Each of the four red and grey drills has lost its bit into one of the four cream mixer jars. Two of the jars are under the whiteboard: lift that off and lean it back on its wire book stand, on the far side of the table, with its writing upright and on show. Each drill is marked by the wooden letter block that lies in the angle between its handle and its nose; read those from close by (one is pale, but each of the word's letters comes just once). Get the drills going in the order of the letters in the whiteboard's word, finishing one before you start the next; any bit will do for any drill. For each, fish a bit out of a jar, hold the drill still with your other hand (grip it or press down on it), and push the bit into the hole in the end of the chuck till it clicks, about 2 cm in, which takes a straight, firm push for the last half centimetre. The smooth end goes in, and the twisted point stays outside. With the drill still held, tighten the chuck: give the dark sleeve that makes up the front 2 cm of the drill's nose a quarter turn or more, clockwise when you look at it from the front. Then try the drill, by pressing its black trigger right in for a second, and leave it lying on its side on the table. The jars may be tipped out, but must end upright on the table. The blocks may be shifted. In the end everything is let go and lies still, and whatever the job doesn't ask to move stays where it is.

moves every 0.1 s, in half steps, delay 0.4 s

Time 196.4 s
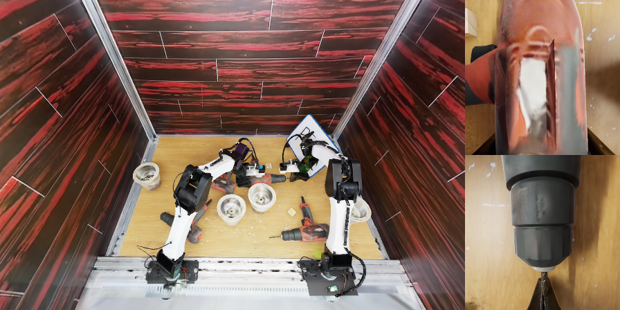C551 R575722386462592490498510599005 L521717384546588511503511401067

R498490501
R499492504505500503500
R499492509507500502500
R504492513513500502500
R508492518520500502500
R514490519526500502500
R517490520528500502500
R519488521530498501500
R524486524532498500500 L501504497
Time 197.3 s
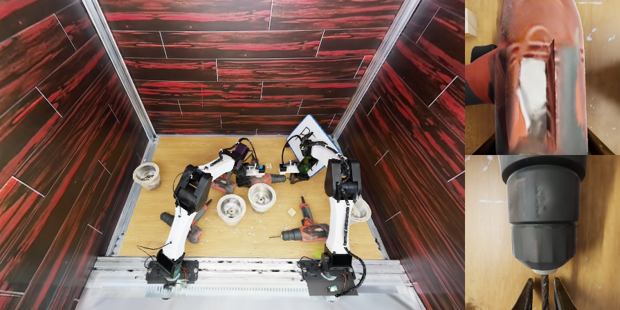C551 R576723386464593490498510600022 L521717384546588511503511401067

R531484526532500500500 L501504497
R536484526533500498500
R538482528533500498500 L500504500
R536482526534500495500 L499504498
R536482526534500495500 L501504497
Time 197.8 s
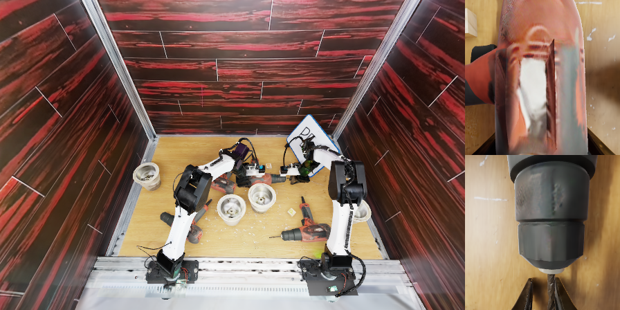C551 R576724386462592500497498600022 L521717384546588511503511401067

R536482526534500495500
R538482526534500493500
R540482525534500493500 L499504498
R539482523533500492500 L501504497
R541482523531500492500
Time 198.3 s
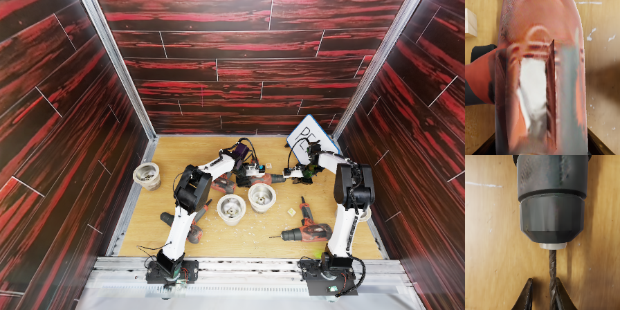C551 R579723387460591513498485599022 L521717384546588511503511401067

R539484517527502491500
R535486512521502493500
R531486511517502493500 L500504500
R526486510512502492500 L499504498
R522486510510502493500 L502504499
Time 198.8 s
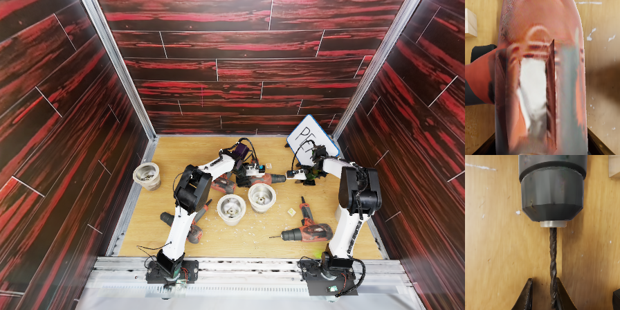C551 R582723388459588525498472596022 L521717384546588511503511401067

R521488508508502493500
R521488508508502493500
R521488508508502493500
R519488507506502494500
R510488505
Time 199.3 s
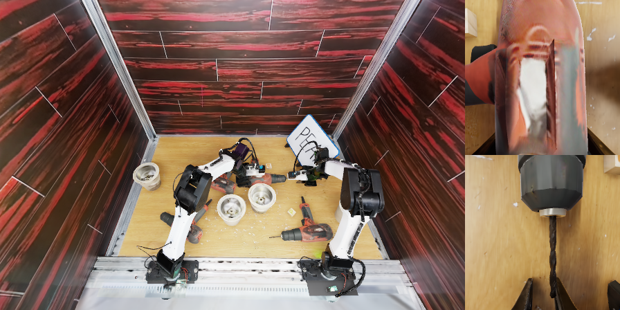C551 R584723388460587529498467595022 L521717384546588511503511401067

R499488503
R492488502
R490490501
R490492501 L499504498
R492496501
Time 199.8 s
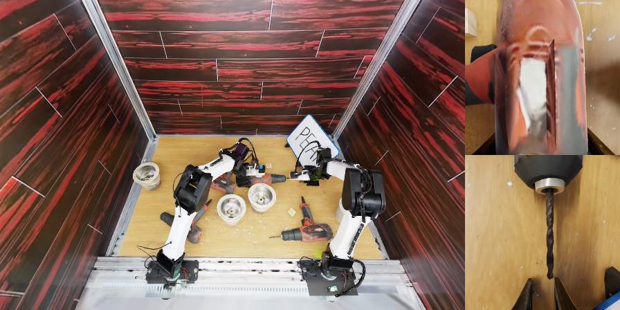C551 R588723389465588532498465594022 L521717384546588511503511401067

R494498500 L499504498
R496498499
R494498500
R496498499
hold
L501504497
hold
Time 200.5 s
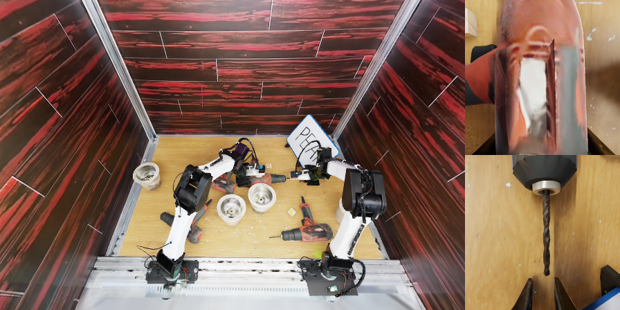C551 R588722390464587533498464593022 L521717384546588511503511401067

hold
hold
L500504500
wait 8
R499500498
R501502496496500499500
R498502492491502499500
R495504491487502500500
R493508490485502499500
R489514487481502500500
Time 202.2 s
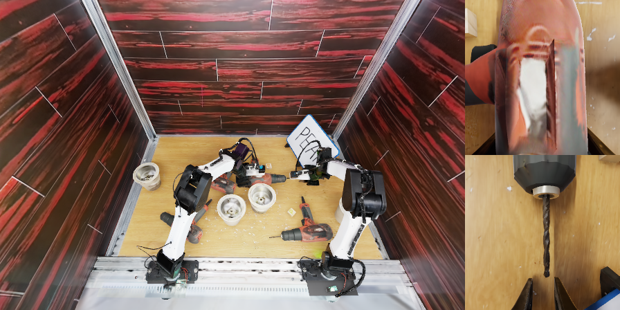C551 R587721389463587533498464593022 L521717384546588511503511401067

R487520485479502498500
R488526483474502498500
R490532480472502498500
R491534478472502496500
R490534476472502496500
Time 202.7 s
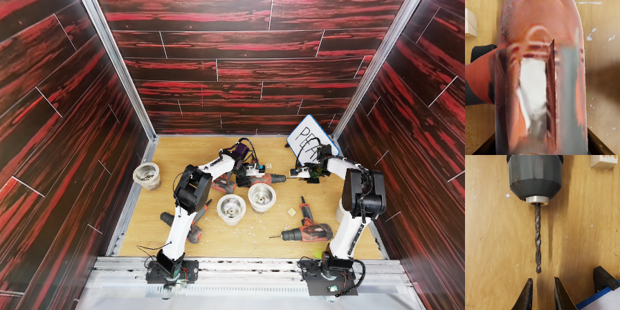C551 R586718390463588530498467594022 L521717384546588511503511401067

R490534476472502496500
R491532478472502496500
R486532477472502496500
R484532476472500496500
R481532474472500498500
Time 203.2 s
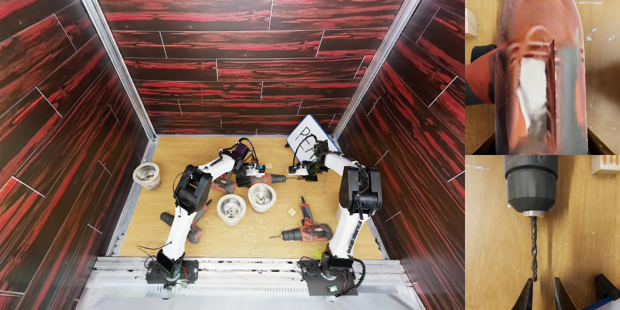C551 R584718390463590523498475597022 L521717384546588511503511401067

R486532475472500496500
R490532476472502496500
R490532476472502496500
R491532473469502495500
R491532473469502495500
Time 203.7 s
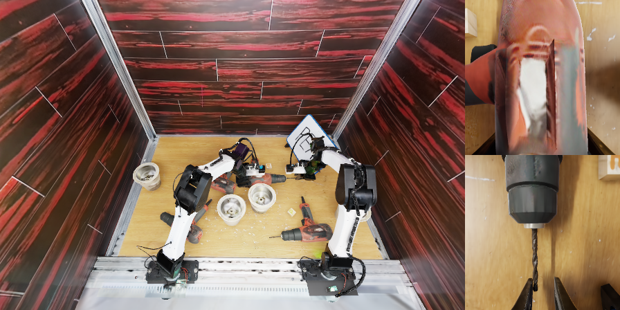C551 R582718390463592515498483598022 L521717384546588511503511401067

R491530473469502495500
R491530471469502495500
R491530471469500495500
R491532473471500495500
R492534475473500496500
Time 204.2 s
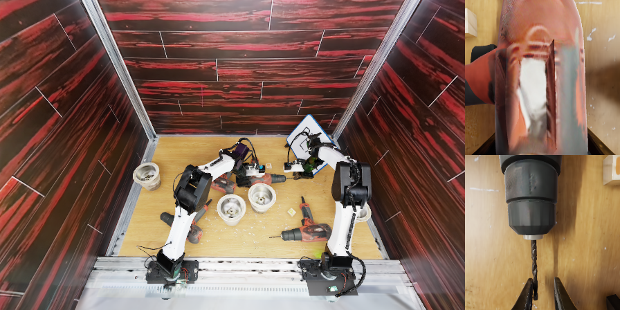C551 R579718390463593506498493600022 L521717384546588511503511401067

R491536480477500495500
R492540482482500495500
R494540481484500495500
R497540478484500495500
R502544479484500495500
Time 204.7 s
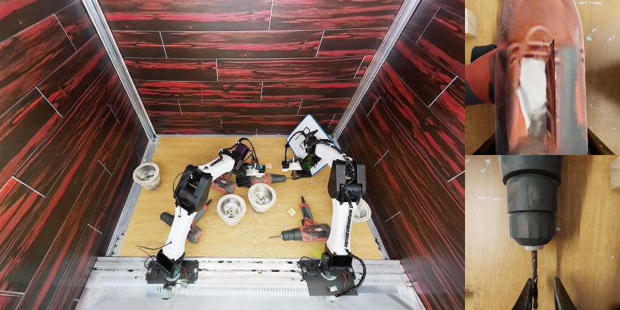C551 R577718389463593497498502600022 L521717384546588511503511401067

R505548477483500493500
R505548477483500493500
R506542479485500492500
R504538480487500494500
R504536480487500494500
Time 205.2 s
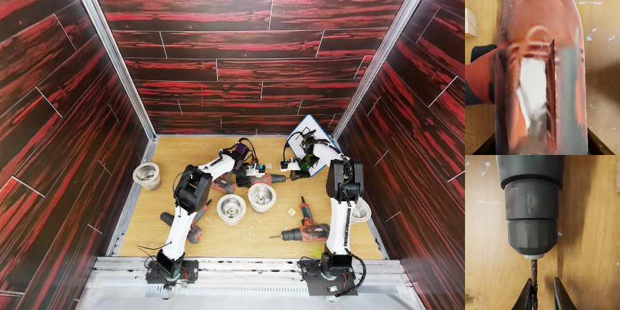C551 R576720389463593495498504600022 L521717384546588511503511401067

R504536480487500494500
R502536480487500494478
R502532480488500495478
R502524487492500496492
R501524496
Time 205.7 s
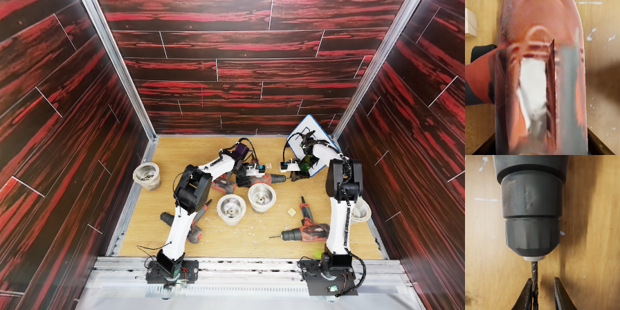C551 R576721389464593494498506600022 L521717384546588511503511401067

R501524497
R501522497
R501522497
R501522497
R501522496 L502504499
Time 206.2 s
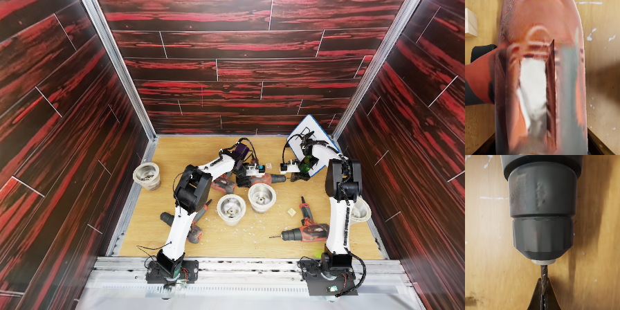C551 R577722386464593490498510600003 L521717384546588511503511401067

R501522496
R501522496
R501522496
R501522496
R501522496
R501522496
R501522496
R501522496
R501522496
R501522496
R494516495497500503498 L505506496
R488510495497500511498 L508510493497502497490
R471522488492498515498 L522518483496506495490
R455534483490494520498 L535528472494510494490
R435548473486490523498 L550540459491514490490
R414562462481488527498 L563552448488518489490
R416560462481486521498 L561552449488518489490
R418560461481486514498 L557552448488518489490
R399574446478482516498 L571564433486522488490
R377590430470478518498 L589578417482528485490
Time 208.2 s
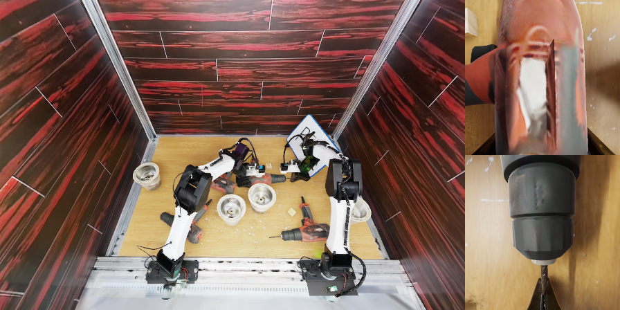C551 R576723386461592490499510599003 L521717384546588511503511401067

R378586434472478517498 L588574421482528485490
R380582433472478517498 L586574422482528485490
R382580433472478517498 L587572424484528484490
R382580433472478517498 L586570422484528484490
R382580433472478517498 L587570424484528484490
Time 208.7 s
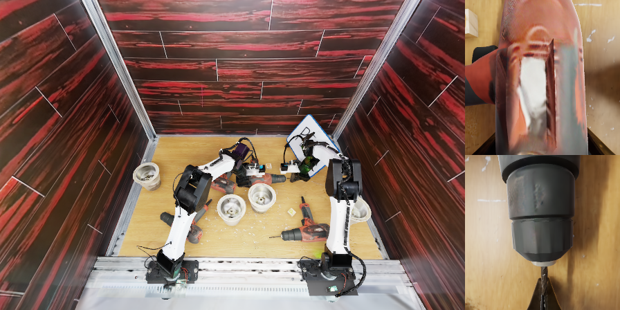C551 R576724387461591490499510599003 L521717384546588511504510401067

R382580433472478517498 L587570424484528484490
R382580433473478519498 L587572424484528484490
R382580433473478519498 L587570424484528484490
R382580433473478519498 L587570424484528484490
R382580433473478519498 L587570424484528484490
R382580433473478519498 L587570424484528484490
R382580433473478519498 L587570424484528484490
R382580433473478519498 L587570424484528484490
R500500500500500500498 L500500500500500500490
hold
R501498502 L497506497
L502506499
L503506497
L506506494
R498500501500500500498 L507506496
L507506496
L506506494
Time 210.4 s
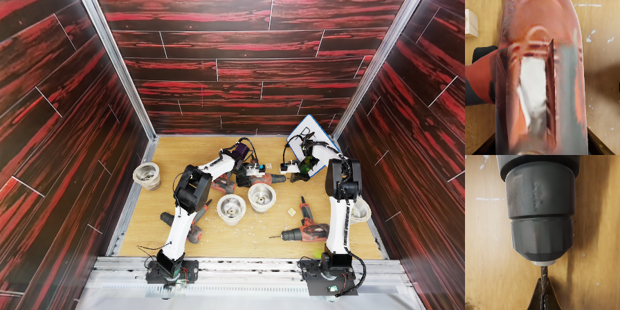C551 R576724387462592490500510599003 L521717384546588511504510401067

L507506496
L506506494
L506506494
L506506494
L507506496
L506506494
L506506494
L506506494
L507506496
L506506494
L506506494
L506506494
L506506494
L505504496
L502502499500502500490
L500500500
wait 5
L500502500500500500490
R500500500 L500506500
L500506500
L500506500
R500500500500500500518 L500506500
R500500500500500500518 L500506500
R501500502500500500514 L500506500
R500502513506500500500 L500506500
R500502513506500500500 L500506500
R500502513506500500500 L500506500
